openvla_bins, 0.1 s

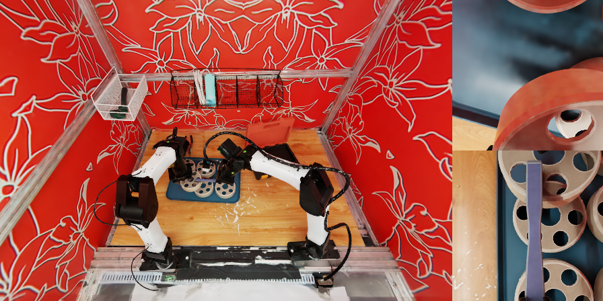R -35 132 830, -52 51 68, 10 -76 64, 12. L -202 147 877, 2 63 77, 96 -24 17, 41. Camera 865, -2 -64 -77

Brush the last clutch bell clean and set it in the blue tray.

131 131 128 128 128 127 0 128 128 128 128 128 129 57
